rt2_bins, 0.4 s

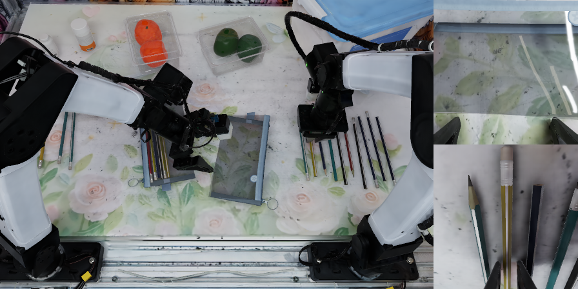R 283 -248 13, 1 0 -100, -3 -100 0, 16. L 245 -8 14, -11 -68 -72, -99 15 0, 89. Camera -119 -8 704, 48 -2 -88, 0 -100 2

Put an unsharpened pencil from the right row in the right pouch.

0 128 128 130 130 129 128 255 128 127 128 127 129 127 10
